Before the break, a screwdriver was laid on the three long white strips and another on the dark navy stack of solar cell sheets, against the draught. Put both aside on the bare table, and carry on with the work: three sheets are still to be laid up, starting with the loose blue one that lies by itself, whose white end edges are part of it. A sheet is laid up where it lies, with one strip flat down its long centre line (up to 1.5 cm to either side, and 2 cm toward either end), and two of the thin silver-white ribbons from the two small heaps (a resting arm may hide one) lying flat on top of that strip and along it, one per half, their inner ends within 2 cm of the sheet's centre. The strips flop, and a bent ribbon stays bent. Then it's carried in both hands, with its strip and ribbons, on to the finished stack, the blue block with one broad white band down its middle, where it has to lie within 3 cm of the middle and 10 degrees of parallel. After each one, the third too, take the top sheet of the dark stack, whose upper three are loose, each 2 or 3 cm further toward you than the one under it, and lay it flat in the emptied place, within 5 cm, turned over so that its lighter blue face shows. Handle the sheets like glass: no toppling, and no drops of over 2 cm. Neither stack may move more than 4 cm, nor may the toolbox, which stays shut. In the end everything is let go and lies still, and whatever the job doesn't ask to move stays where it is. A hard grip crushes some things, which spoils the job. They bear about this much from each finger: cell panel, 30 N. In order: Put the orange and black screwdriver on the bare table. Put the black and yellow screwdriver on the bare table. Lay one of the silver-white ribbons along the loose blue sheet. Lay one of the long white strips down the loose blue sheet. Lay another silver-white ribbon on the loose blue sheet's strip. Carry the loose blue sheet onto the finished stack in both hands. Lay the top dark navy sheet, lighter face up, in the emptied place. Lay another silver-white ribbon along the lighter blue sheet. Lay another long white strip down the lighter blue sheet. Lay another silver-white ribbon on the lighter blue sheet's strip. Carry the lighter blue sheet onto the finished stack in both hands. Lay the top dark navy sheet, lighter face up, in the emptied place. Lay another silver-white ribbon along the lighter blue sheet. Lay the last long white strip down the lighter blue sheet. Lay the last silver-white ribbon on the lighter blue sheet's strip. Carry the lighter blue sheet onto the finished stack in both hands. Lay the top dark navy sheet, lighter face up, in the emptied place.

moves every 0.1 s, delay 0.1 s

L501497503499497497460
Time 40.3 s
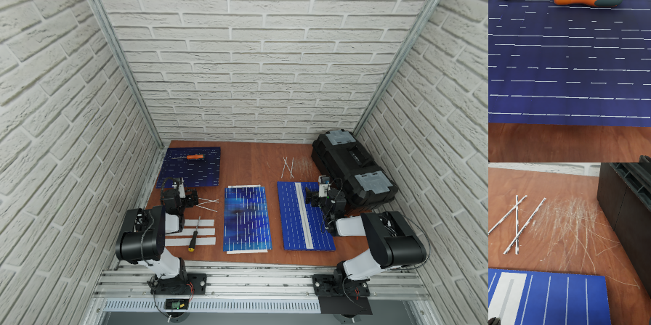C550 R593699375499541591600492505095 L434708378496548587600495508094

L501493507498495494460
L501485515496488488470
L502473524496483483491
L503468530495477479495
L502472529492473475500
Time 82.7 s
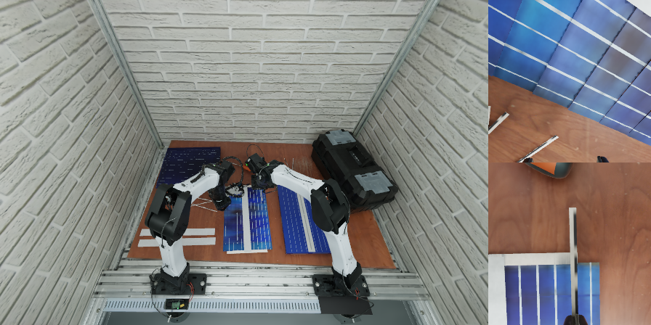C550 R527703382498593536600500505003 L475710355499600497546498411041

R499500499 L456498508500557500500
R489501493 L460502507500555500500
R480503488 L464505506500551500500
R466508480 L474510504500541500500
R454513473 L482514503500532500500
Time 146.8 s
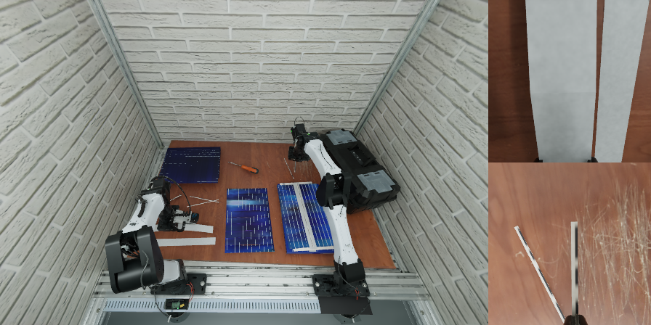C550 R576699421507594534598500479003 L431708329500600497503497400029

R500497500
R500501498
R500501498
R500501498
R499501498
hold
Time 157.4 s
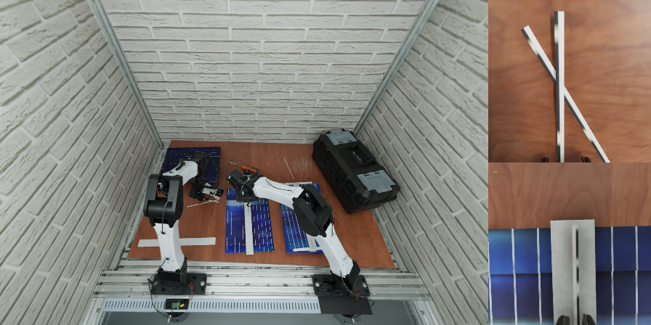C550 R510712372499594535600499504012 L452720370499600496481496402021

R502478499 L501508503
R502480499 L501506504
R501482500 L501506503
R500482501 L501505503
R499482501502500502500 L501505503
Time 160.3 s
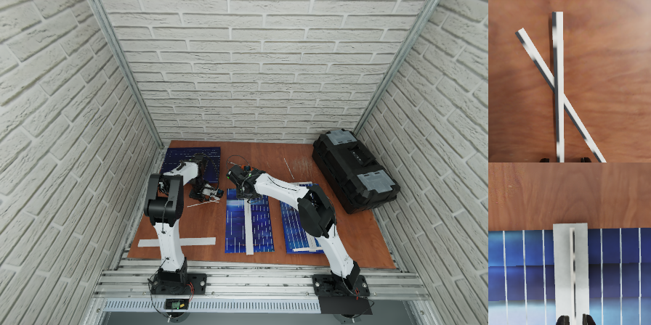C550 R510706371499593536600500504024 L452721371499600497481497402007

R518497488494499506516 L501505501500500500493
R526490481491498510500 L500505499
R535476477489497515500 L500503499
R536468475488496520500 L500501499
R536469471487495522500 L500495499
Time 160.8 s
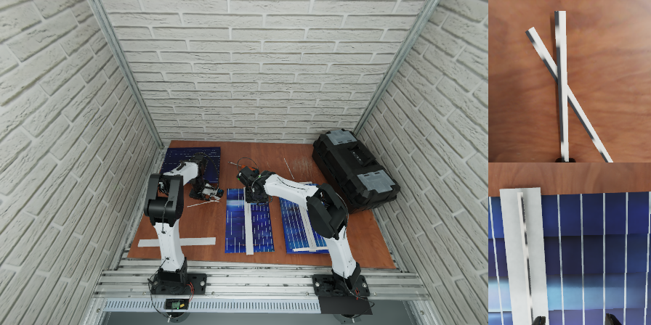C550 R523706365493597524600507502040 L452721371499600497481497402003

R536474467485493522500 L500489499
R535479465484492522500 L500481499
R535480463484491522500 L500473499
R532481463484491520500 L501470502
R528482463485491518500 L501470503
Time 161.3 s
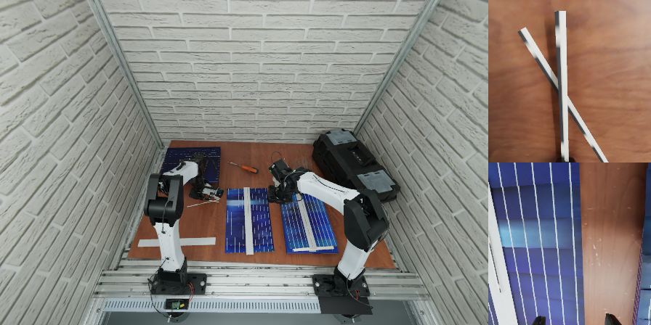C550 R543699356471595507596529499040 L452719370499600495481495402003

R517485467488491515500 L501475502
R511489470490492512500 L501478501
R503492476493493509500 L501480502503500500498
R499493481496495507500 L501480504504500500498
R498494485498496506500 L501480505504500500498
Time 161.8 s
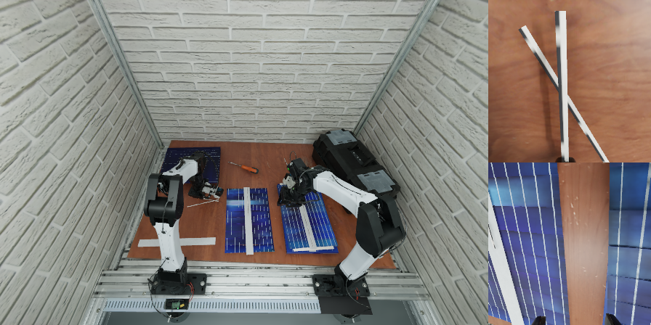C550 R548696351461592496592539500040 L452718369499600493481493402003

R498494488498497505500 L501480505504500500498
R498494490499497505500 L501482505504500500498
R498494490499498504500 L501489503
R499495492499498503500 L500497500
R499496495 L500502499
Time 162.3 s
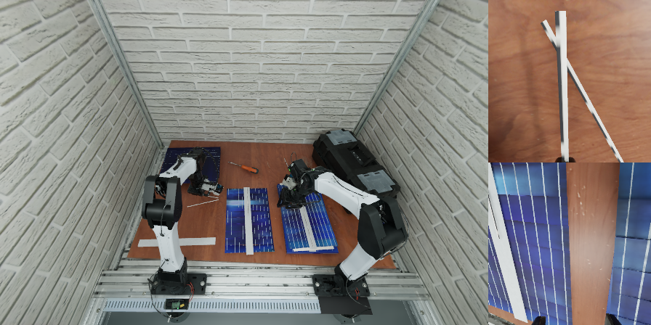C550 R548695348458591495591542502040 L452712371499600497481497402003

R499499497 L500503500
L500503500
L500503500
L499503500
L499503500
L500503500
L500502500
L500502500
L499502500
L499502500
L499502500
L500502500
L500502500
L500502500
L499502500
L499502499
L500502499
L503501497500497500498
L505499495499493500498
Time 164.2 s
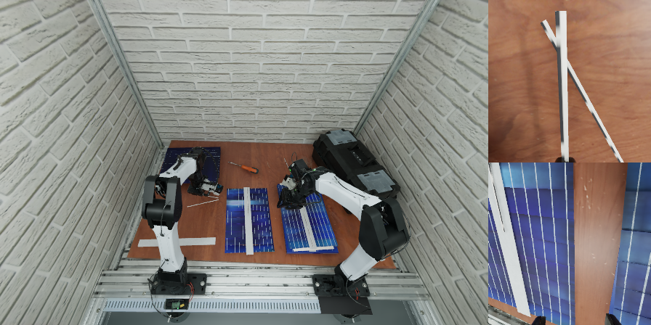C550 R547695348457590494590543503040 L452712371499600497481497402003

L513496487499483500498
L522493481500474500498
L534490471500463500498
L541484468503454500498
L547482466504448500498
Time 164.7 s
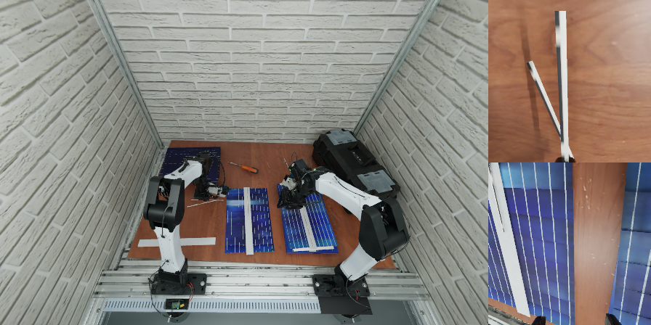C550 R548695348457590494590543503040 L462713362498600493509493401003

L549485464504444500498
L550490463504442500498
L550492462504440499498
L550492462504439499498
L550491464505438499498
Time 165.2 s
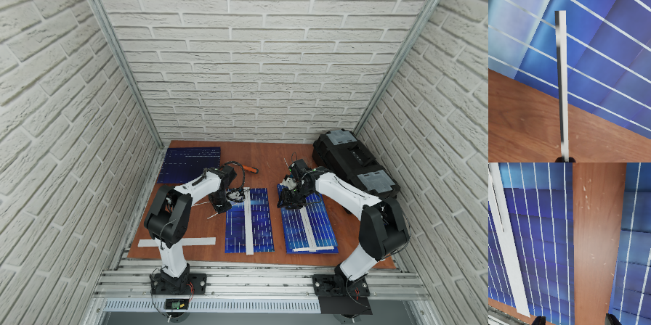C550 R548695348457590494590543503040 L483712346497600494564497424003

L551491464505438498498
L551491464504438498498
L546494465503442498498
L544496468503446498498
L536502477503457498498
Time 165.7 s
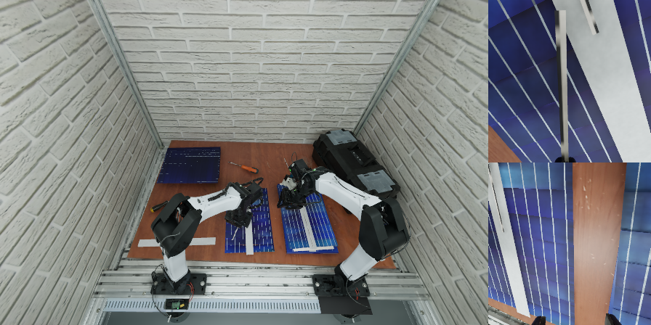C550 R548695348457590494590543503040 L504712329498600497598502481003

L531509483503466498498
L522514493502477497498
L515516498502485497498
L508514501502491498498
L504514500501495499498
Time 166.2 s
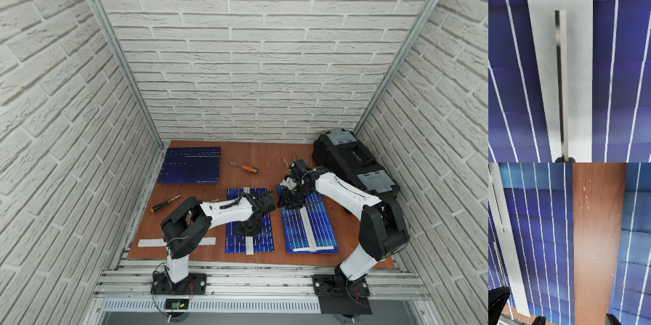C550 R548695348457590494590543503040 L511717326499600498600501503003

L502509500501497499498
L502506500
L501503500
hold
hold
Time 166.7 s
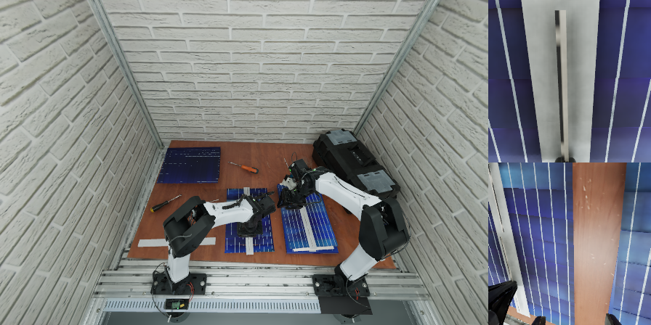C550 R548695348457590494590543503040 L511720326501600499600500505003

hold
hold
hold
hold
hold
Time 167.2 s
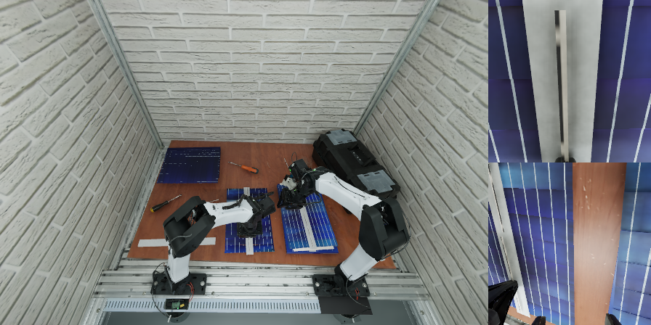C550 R548695348457590494590543503040 L511720326500600499600500505003

hold
hold
L500499500500500500514
L500499500500500500509
L500499500500500500506
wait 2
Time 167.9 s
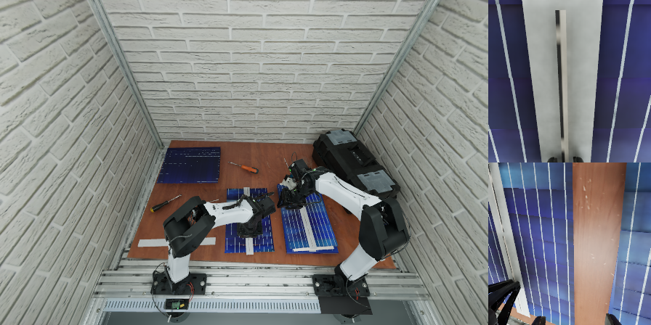C550 R548695348457590494590543503040 L511720326500600499600500505012

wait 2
L500498500
L500496500
L499489501
L499481502500500499500
L490472510501500491500
L484463520502500483500
L466463534502500470500
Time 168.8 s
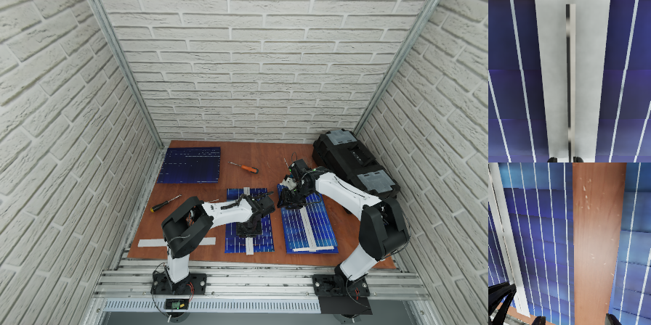C550 R548695348457590494590543503040 L508715327504600498600496507012

L455471544503502461500
R493505500 L454484545503505457500
R485510500 L464489544506509455500
R474521500 L484495534508513461500
R465530501 L496499525510514468500
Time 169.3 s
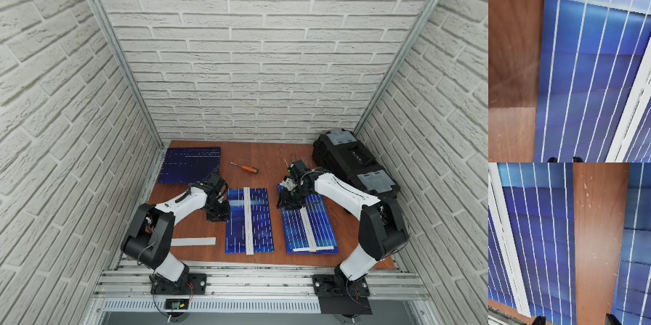C550 R545697347458590493591542502040 L485710345546589500587455520012

R467534503 L507503513509513479500
R473533506502502501500 L511504506508511486500
R483523509504503502500 L510499505507507491500
R489515511504503502500 L507497506506505493500
R493507510504502502500 L505496506505503494500
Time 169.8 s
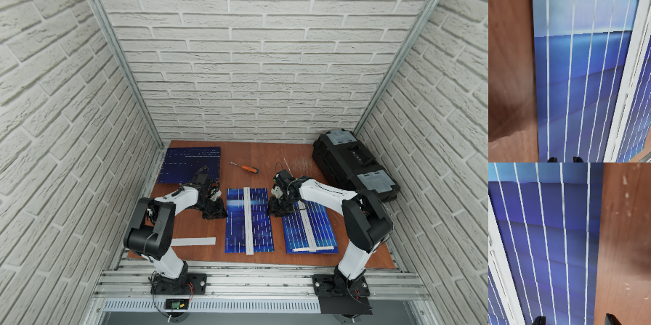C550 R537709345459591491591541501040 L486712346558581499581442510012

R495503508503501502500 L504497505504503495500
R496502505 L503498504503502496500
R497502504 L503498504503502496500
R498502503 L502498503502502497500
R498502503 L501499502502501498500
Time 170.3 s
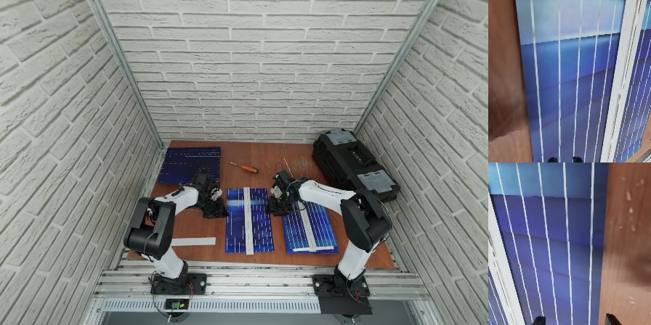C550 R536709347458590493590543501040 L487711347561579499579439507012

R498502502
R499502501
hold
hold
hold
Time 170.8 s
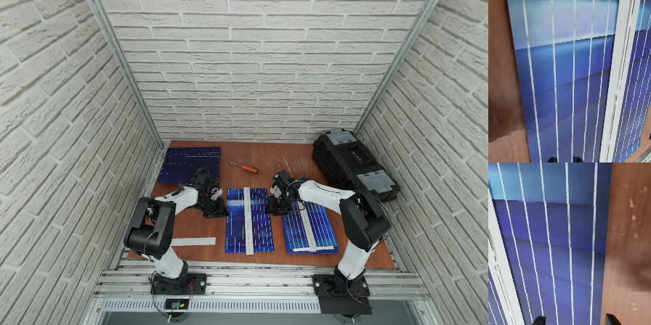C550 R535710347457590494590543501040 L488711347562579500578438506012

hold
R499501500 L500501500500500500529
R499503500 L500502500500500500529
R498507500 L501506500500500500516
R498510500 L502510501
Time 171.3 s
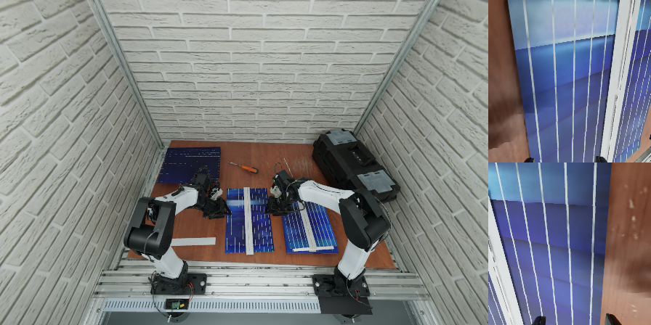C550 R535711347457590494590543501040 L488711347562579500578438506040

R497512500 L503514501
R497513501 L504516501
R497511502 L503514501
R497509502 L503512501
R498506502 L503508502
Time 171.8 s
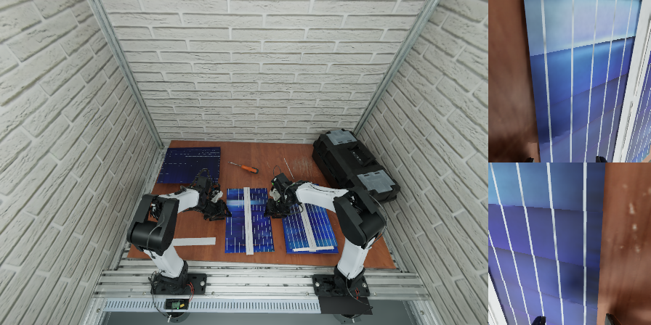C550 R535716347458590493591542501040 L488716347562579500578438506040

R498504502 L503506502
R499504501 L502505501
R500504500 L501505499
R500504499 L501505498
R500504499 L501505498
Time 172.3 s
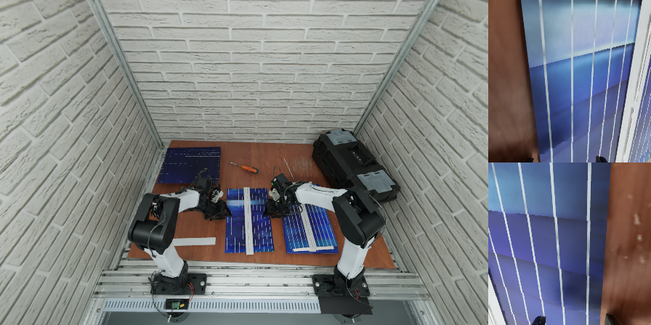C550 R534716348457590494590544501040 L488717348563578501578437505040

R500504499 L500505498
R501503498 L500505497
R501503498 L499505497
R501503498 L499505497498500502500
R501503498 L498505497498500502500
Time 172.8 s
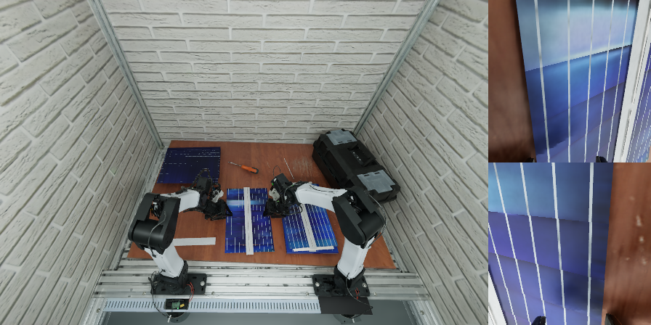C550 R534716348456590495590544501040 L489717348564577501577436505040

R501503498 L498505497498500502500
R500503498 L499505497498500502500
R500503498 L499505497498500503500
R499503498 L500504497498500503500
R497502498 L502504497498500503500
R496501498 L503503497498500503500
R494501497 L503502497498499503500
R494500498 L503502497498499503500
R493500498 L505501497
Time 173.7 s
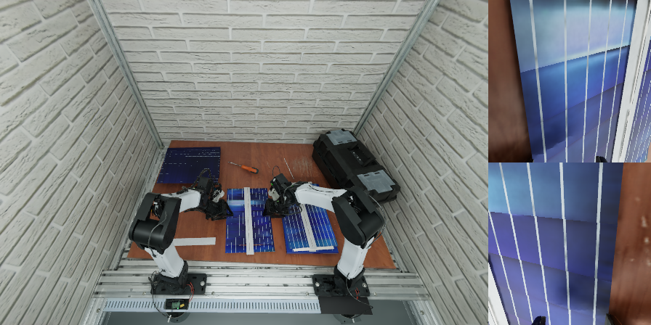C550 R534716348457590495590543501040 L490717348563577501577437506040

R491499498 L506501497
R489499498 L508500497
R488497498 L509499497
R487496497 L510497497
R487493497499498502500 L510494497
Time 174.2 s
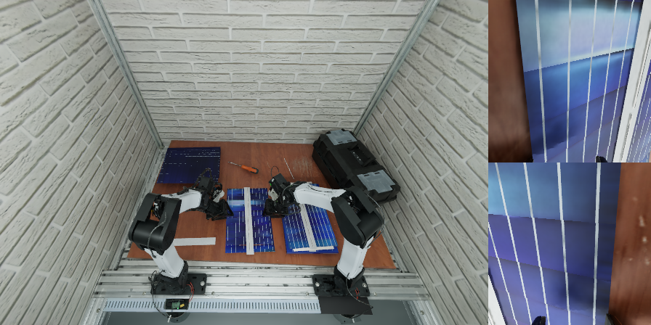C550 R533716348460592496592540500040 L490717348561579502579439508040

R487490498499498503500 L510491497
R487488497499498504500 L510488497500503498500
R487485497499498504500 L510485497500503497500
R486484498499498505500 L509484497500503497500
R486483499499498505500 L509483498500502497500
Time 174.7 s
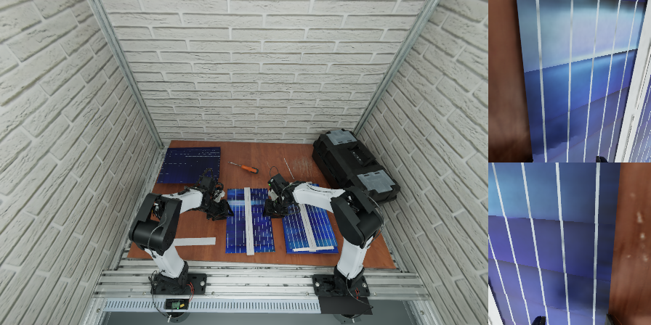C550 R534716347462592495593538500040 L490717348559581501580441508040

R486483501500498506500 L509483500501502496500
R485483503501498506500 L508483502502502496500
R485483504501498507500 L508483504502501496500
R485483505502499507500 L508483504502501496500
R485483505502499507500 L508483504503501496500
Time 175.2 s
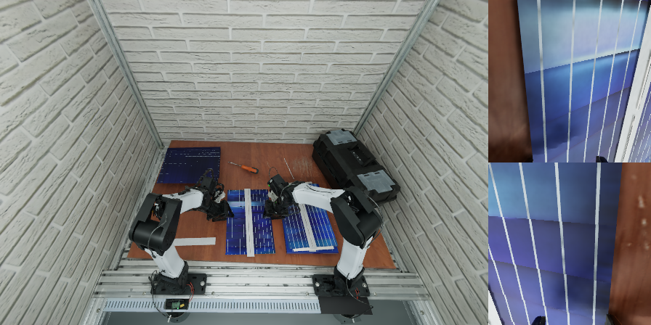C550 R534716346463593493593537500040 L490717346558581498581442509040

R485484505502499507500 L508484505503502496500
R486486505502499507500 L508486506504502496500
R487488504502498507500 L508489506504502496500
R487489503502498507500 L508492505504502495500
R487489503502498507500 L508493505503502495500
